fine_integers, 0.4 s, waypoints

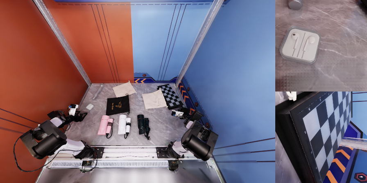R 331 -459 85, 90 6 -43, 43 -6 90, 35. L 293 453 77, 75 -30 -59, -27 -95 13, 85. Camera -54 -64 793, 65 0 -76, 0 -100 -1
33103,-45903,8538,15677,15344,10586,3541,29340,45341,7717,25880,-2789,12835,8452

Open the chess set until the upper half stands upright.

34211,-46717,9985,14397,15408,10735,3600,30057,47486,7486,26046,-3475,14119,8522
